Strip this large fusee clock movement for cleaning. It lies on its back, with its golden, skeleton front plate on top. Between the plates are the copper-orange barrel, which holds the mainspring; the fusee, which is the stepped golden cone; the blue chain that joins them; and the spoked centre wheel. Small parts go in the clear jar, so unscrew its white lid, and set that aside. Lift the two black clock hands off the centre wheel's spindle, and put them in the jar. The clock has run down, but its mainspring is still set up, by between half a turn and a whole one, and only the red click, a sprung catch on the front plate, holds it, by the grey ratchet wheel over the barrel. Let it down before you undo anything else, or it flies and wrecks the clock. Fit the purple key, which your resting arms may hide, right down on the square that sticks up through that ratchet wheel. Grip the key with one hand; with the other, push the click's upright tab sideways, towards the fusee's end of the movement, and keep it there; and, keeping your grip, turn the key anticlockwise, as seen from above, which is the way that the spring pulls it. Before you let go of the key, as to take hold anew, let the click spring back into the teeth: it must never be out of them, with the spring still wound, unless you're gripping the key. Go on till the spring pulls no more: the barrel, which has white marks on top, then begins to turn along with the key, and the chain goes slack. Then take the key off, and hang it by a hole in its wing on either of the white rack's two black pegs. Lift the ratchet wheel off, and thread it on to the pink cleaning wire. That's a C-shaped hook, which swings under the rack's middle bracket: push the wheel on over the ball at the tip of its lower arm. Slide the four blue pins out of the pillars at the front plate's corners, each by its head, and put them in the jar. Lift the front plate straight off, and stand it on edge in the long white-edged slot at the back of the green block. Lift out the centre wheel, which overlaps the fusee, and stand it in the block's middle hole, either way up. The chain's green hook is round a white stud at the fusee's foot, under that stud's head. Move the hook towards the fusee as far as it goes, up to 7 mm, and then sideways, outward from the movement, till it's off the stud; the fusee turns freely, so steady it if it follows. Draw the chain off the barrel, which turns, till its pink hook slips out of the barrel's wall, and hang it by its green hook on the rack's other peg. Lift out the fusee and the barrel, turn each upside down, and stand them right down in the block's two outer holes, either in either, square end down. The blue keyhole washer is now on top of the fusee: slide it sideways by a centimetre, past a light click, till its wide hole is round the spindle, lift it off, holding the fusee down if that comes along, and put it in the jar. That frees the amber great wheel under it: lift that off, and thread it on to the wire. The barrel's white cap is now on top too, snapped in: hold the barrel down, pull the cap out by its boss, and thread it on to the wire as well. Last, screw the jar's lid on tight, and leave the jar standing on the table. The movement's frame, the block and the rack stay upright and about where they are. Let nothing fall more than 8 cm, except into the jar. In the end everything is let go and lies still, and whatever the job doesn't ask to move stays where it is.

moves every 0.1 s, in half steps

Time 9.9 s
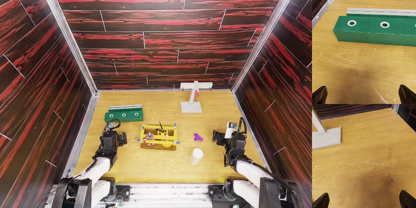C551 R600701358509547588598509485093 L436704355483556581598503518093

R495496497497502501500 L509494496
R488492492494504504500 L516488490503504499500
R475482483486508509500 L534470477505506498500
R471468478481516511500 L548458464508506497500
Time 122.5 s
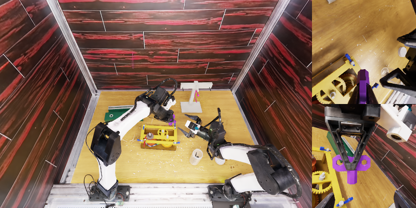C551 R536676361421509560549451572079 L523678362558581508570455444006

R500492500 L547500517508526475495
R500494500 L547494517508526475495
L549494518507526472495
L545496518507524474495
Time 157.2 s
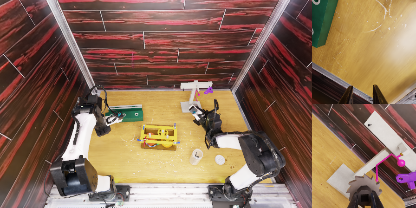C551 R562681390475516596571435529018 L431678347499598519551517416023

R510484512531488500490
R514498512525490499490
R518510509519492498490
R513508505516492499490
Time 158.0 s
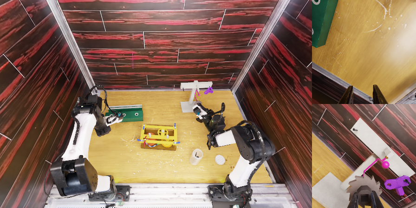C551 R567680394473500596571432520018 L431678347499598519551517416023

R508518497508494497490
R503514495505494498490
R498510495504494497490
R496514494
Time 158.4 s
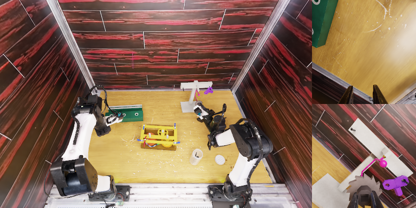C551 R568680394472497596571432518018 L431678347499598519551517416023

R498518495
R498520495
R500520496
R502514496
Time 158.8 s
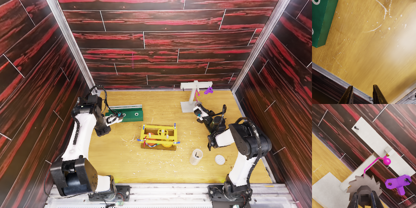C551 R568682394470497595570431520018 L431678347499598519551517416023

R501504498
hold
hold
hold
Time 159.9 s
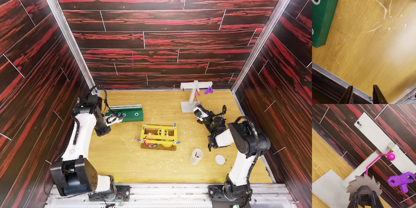C551 R568684394470499595569431521018 L431678347499598519551517416023

R502496521
R499488520
R498486517506498501490
R499486515
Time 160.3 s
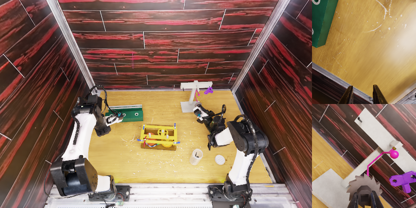C551 R569686396470499595569431521018 L431678347499598519551517416023

R499486515
R498486513
R497484510
R497484510
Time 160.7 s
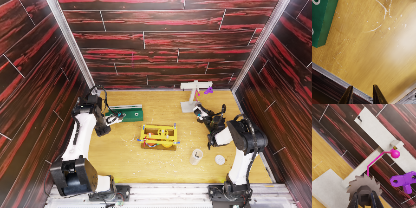C551 R569686397470499595569431521018 L431678347499598519551517416023

R497484510
R497484510
R499488506
R499494502
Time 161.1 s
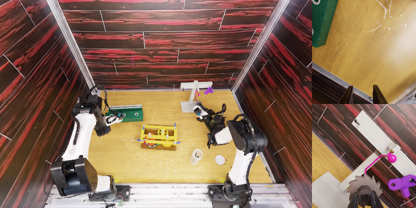C551 R568684398470497595569431520018 L431678347499598519551517416023

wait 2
R499500502
hold
R500500504
R499500506
R500502509
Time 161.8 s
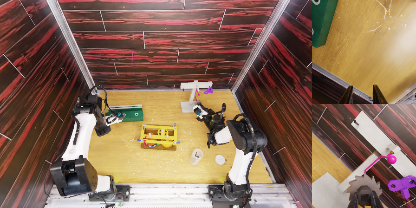C551 R568684398470497595569431520018 L431678347499598519551517416023

R500504509
R500506509
R500506509
R502504510
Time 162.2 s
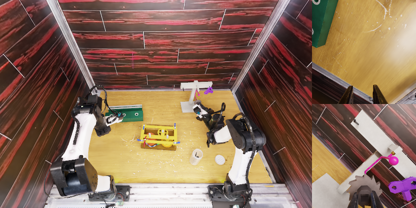C551 R568684400469496595569431520018 L431678347499598519551517416023

R502504510
R502506510
R502508510
R502508510
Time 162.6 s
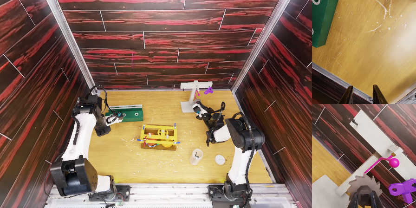C551 R568684401469496595569431519018 L431678347499598519551517416023

R502510510
R502508510
R501508512
R501508512
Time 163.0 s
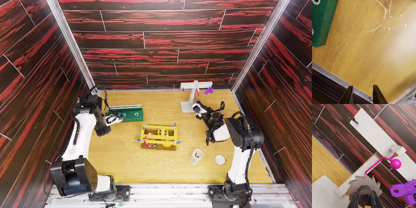C551 R568684403469496595569431519018 L431678347499598519551517416023

R503508513
R503508513
R503506513
R502506510
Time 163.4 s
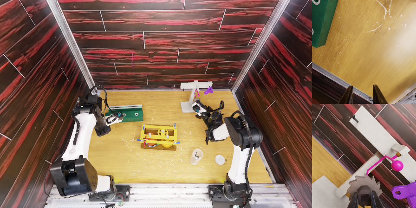C551 R568685404469496595569431520018 L431678347499598519551517416023

R504504506
R503504504
R503504504
R503504504
R503504504
R504504502
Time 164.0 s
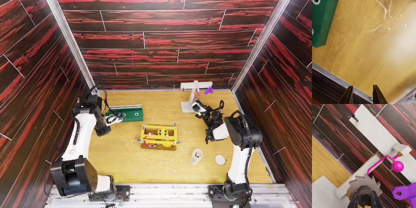C551 R568685405469496595569431520018 L431678347499598519551517416023

R502504501
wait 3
R499502497
R498502495
R497500487
R497500480502498501490
R498500472
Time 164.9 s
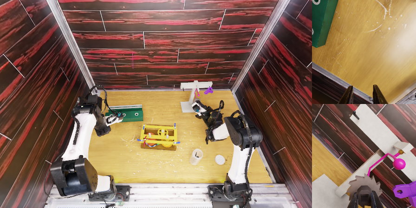C551 R568686404469498595569431521018 L431678347499598519551517416023

R499494468504498502490
R498486470508500502490
R498478477510500503490
R498472477513500502490
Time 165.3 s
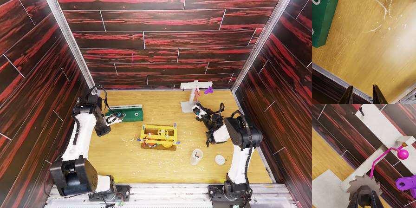C551 R568688401469499595569431521018 L431678347499598519551517416023

R499472475511500501490
R497474476510500503490
R498472479510500503490
R498466481511500501490
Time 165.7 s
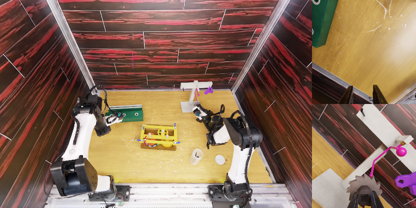C551 R569689399469498595569431521018 L431678347499598519551517416023

R499468484511500501490
R500468487511500501490
R499468488511500501490
R497470487510500503490
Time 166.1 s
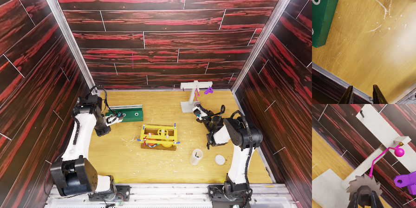C551 R569688399469497595569431520018 L431678347499598519551517416023

R497470489508500502490
R499474493508500502490
R498480495506500501490
R497492496
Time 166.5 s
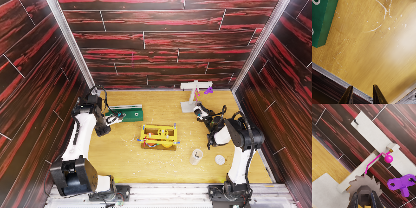C551 R569685398469493595570430517018 L431678347499598519551517416023

hold
hold
hold
hold
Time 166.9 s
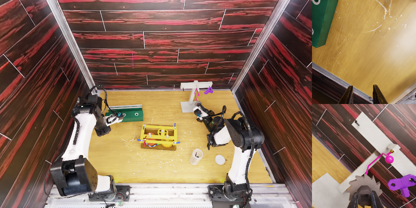C551 R568685398469493595570430518018 L431678347499598519551517416023

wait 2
R503502504
R504502506
R503504511
R504504513
R503504520
R503506524
R502510526
R502518523
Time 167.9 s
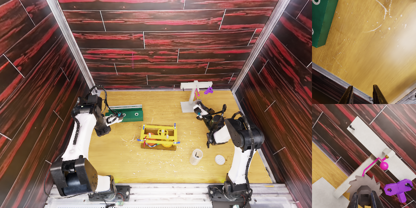C551 R568682400469490595570430515018 L431678347499598519551517416023

R502526519492500498490
R502530514491500500490
R503532513491500500490
R504532513491500500490
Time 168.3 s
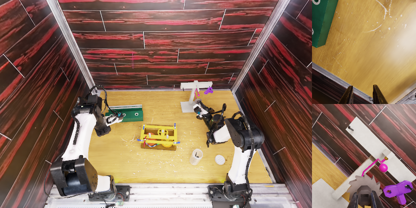C551 R568681400469490595570430515018 L431678347499598519551517416023

R504530513491500500490
R503530513491500500490
R503526508494500499490
R502518505
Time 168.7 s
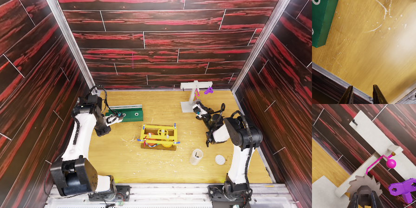C551 R568685401469493595570430517018 L431678347499598519551517416023

R503508504
hold
R502494501
R501496498
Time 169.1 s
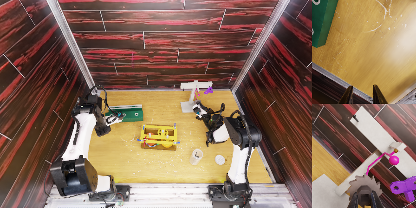C551 R568685402470493595570430517018 L431678347499598519551517416023

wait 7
R500498500
hold
R499498502
R499500506
R498502508
R498502513
R497504514
R497506514
R498510513
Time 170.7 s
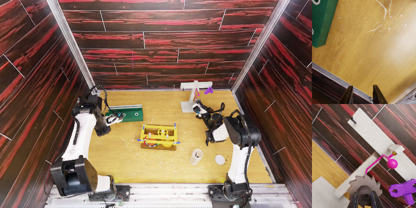C551 R568685403470492595570430516018 L431678347499598519551517416023

R500510513
R498512513
R500512513
R498512513
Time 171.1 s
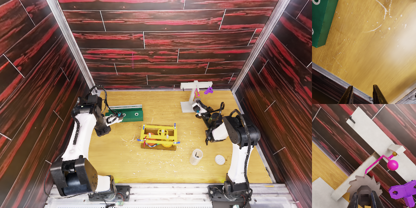C551 R568685405470491595570430516018 L431678347499598519551517416023

R499514515
R499514515
R499516515
R499518515494500499490
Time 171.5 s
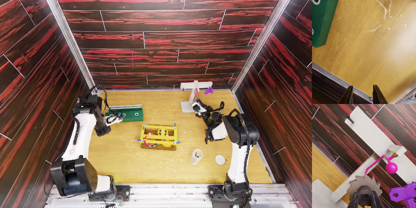C551 R568684406470490595570430515018 L431678347499598519551517416023

R498518517494500499490
R498518517494500499490
R499520515494500499490
R498520513494500499490
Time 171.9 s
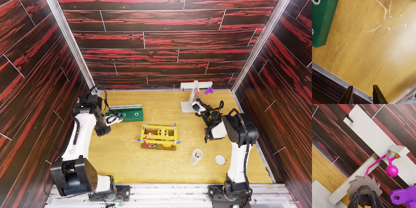C551 R568684408470490595570430515018 L431678347499598519551517416023

R499518511494500499490
R498518508493500501490
R498518508494500499490
R498520508494500499490
R498518508494500499490
R498518508494500499490
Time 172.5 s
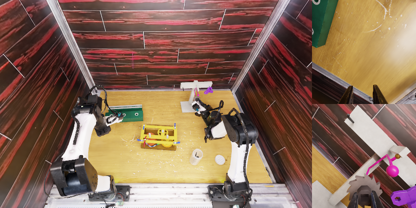C551 R568685408469490595570430515018 L431678347499598519551517416023

R500518504492500498490
R501518503492500498490
R502516501494500499490
R502512501
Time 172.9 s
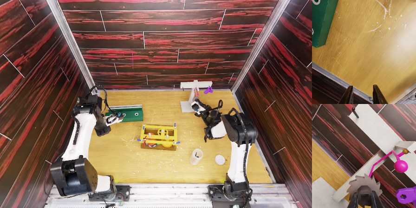C551 R568687409469494595570431518018 L431678347499598519551517416023

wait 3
L511502505500500496500
L522502509500498491500
L547504522499496479500
L572506535498492470500
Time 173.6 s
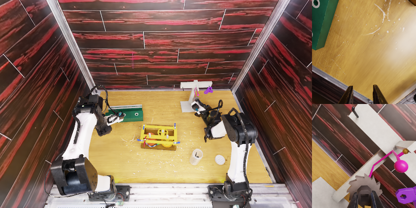C551 R568687409469494595570431518018 L434679348502598518552514416023

L564504533496492473500
L569502536498490470500
L576500537498486465500
L583500540497486462500
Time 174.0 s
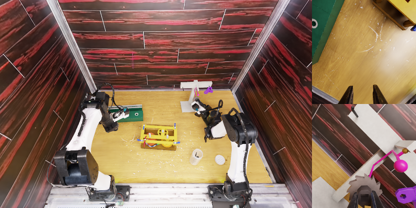C551 R568687409469494595570431518018 L444680353515598516557505418023

L590502544496486460500
L593502546495486457500
L591500542497486458500
L593498546497486458500
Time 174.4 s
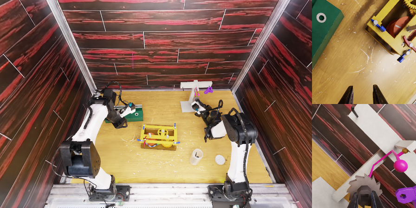C551 R568687409469493595570431518018 L456681359531594515561493421023

L595496547498486456500
L593494547497486458500
L594494548495486457500
L595494551496486455500
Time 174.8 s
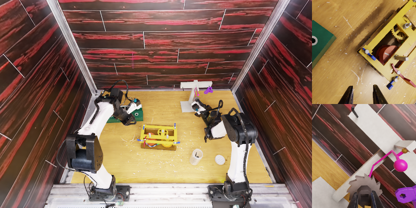C551 R568687409469493595570431518018 L469682365546588515563480425023

L593492550498488456500
L594492548498488456500
L596492549496488455500
L593494547495488457500
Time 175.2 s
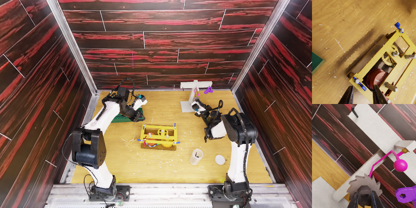C551 R568687409469493595570431518018 L482682371560578517562467429023

L594496548495488457500
L596496549494488454500
L592498545495490457500
L592502545493490456500
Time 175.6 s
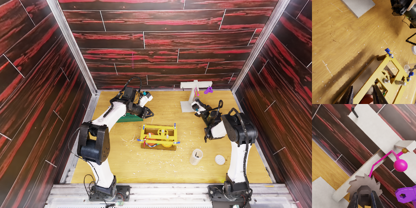C551 R568687409469493595570431518018 L495682378572566519559455434023

L593502546494490454500
L590500544495490457500
L592498545496490455500
L593494547496490455500
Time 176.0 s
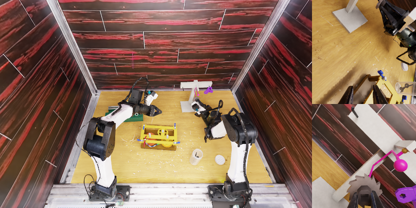C551 R568687409469493595570431518018 L507684384582553522554442439023

L587492545498490456500
L589492546498490456500
L589490546499490454500
L585488544500492457500
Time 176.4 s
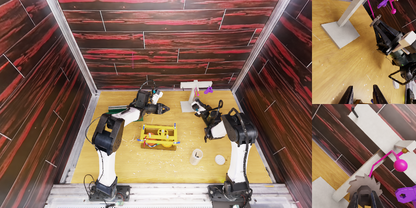C551 R568687409469493595570431518018 L520686390589538525546431444023

L585486544500492455500
L585478546502490456500
L581468548504490457500
L559462539508490466500
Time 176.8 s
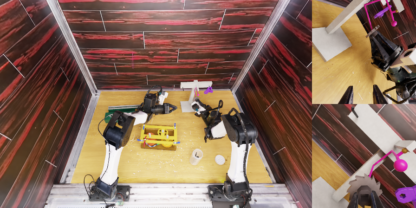C551 R568687409469493595570431518018 L533689395593524527535421449023

L547460535508490471500
L537466533509490473500
L540474532508490475500
L536486525505492478500
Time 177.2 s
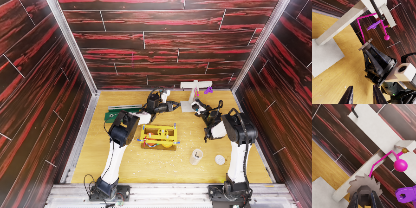C551 R568687409469493595570431518018 L538686398594514530528418450023

L531488518505492482500
L527486518506494485500
L517482515506494488500
L517484515506494488500
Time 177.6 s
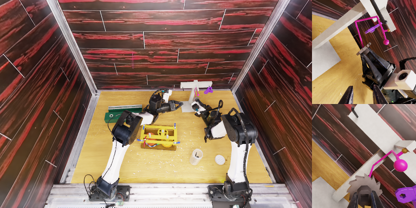C551 R568687409469493595570431518018 L542685400595509531524416451023

L518490514506494488500
L522496514506494488500
L521498511505496489500
L515496510505496491500
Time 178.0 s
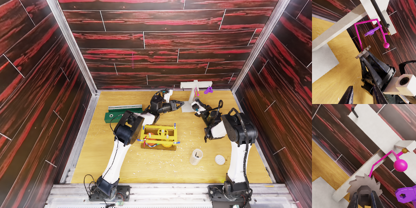C551 R568687409469493595570431518018 L544685401594507532522415451023

L510492507506496492500
L507490508506496492500
L505492507507496495500
L506494505507496495500
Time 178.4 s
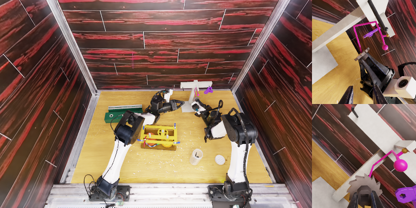C551 R568687409469493595570431518018 L544685402594505533521416451023

L504498505506498496500
L505498503
hold
hold
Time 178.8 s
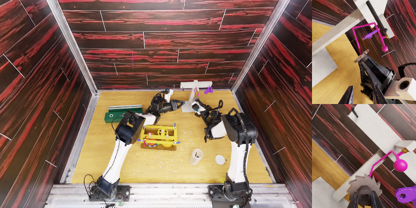C551 R568687409469493595570431518018 L545684402594503534521416449023

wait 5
R500498500
R500498500
R499496502
R499496502
R499496502
R499494502
R499494502
R499496502
R499494502
R499496502
R499496502
R499496502
R499496502
R502496501
R500496500
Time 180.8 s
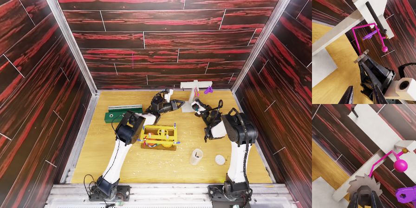C551 R568687409469494595570431518018 L545684402594503534521416449023

R500496500
R500496500
R500496500
R500496500
R500496500
R500496500
R501496498
R499496497
R499496497
R500496496
R502496496
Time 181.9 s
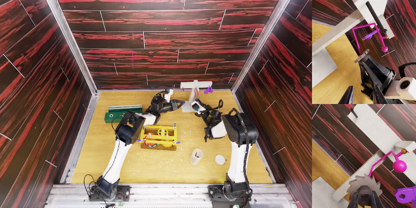C551 R568686409469494595570431518018 L545684402594503534521416449023

R500498496
hold
R500502496
hold
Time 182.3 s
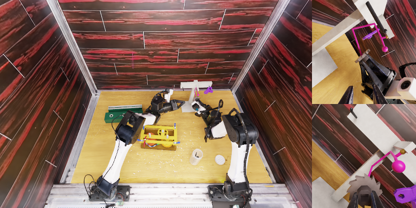C551 R568686409469494595570431518018 L545684402594503534521416449023

hold
hold
hold
hold
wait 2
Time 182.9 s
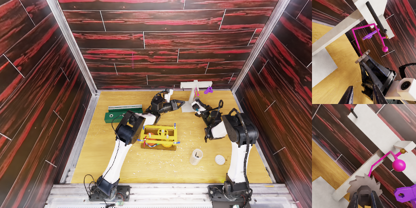C551 R568686408469494595570431518018 L545684402594503534521416449023

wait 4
R499500502
hold
R501502503
R502502505
R501502507
R498502508
R499502511
R498502513
R498504513
R499506511
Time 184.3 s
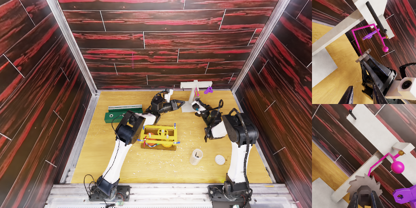C551 R568686409469493595570431517018 L545684402594503534521416449023

R499506511
R497506510
R497506510
R498506508
R499506506
